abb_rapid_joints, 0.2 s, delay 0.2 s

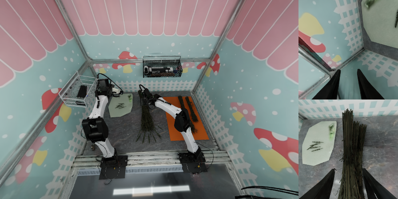R joints 42 130 123 -45 11 32, 459 60 154, 56 25 -79, 16 -97 -20, 64. L joints 5 103 97 -25 -4 111, 534 366 282, 84 15 -52, -54 30 -79, 39. Camera -126 55 884, 65 -4 -76, -5 -100 2
T_ROB_R: MoveAbsJ [41.9,130.5,122.8,-45.3,10.5,32.0], vmax, fine, tool0;
T_ROB_R: g_MoveTo 63.6;
T_ROB_L: MoveAbsJ [4.7,103.0,96.7,-24.6,-4.1,111.0], vmax, fine, tool0;
T_ROB_L: g_MoveTo 39.2;

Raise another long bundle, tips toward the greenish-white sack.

T_ROB_R: MoveAbsJ [42.2,135.1,122.7,-40.6,10.0,31.4], vmax, fine, tool0;
T_ROB_R: g_MoveTo 64.5;
T_ROB_L: MoveAbsJ [4.7,103.0,96.7,-24.6,-4.0,111.0], vmax, fine, tool0;
